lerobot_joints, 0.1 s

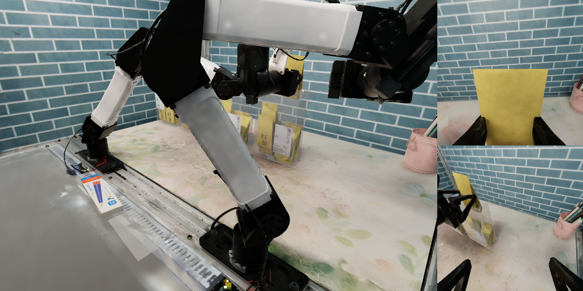R joints -40 60 54 -33 -65 -35, 288 -349 288, 83 48 -27, 49 -87 -1, 90. L joints -61 128 100 31 -61 6, 404 -135 273, 100 0 3, 0 -100 -6, 50. Camera -292 -502 377, 67 63 -39, 68 -73 0
{"right_j1.pos": -40.4, "right_j2.pos": 59.9, "right_j3.pos": 53.8, "right_j4.pos": -33.0, "right_j5.pos": -65.1, "right_j6.pos": -35.5, "right_grip.pos": 98, "left_j1.pos": -61.1, "left_j2.pos": 127.9, "left_j3.pos": 99.9, "left_j4.pos": 30.7, "left_j5.pos": -61.2, "left_j6.pos": 5.9, "left_grip.pos": 54}

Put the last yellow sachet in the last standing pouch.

{"right_j1.pos": -40.4, "right_j2.pos": 59.9, "right_j3.pos": 53.8, "right_j4.pos": -33.0, "right_j5.pos": -65.1, "right_j6.pos": -35.5, "right_grip.pos": 98, "left_j1.pos": -61.6, "left_j2.pos": 128.4, "left_j3.pos": 98.7, "left_j4.pos": 34.6, "left_j5.pos": -62.2, "left_j6.pos": 5.4, "left_grip.pos": 42}
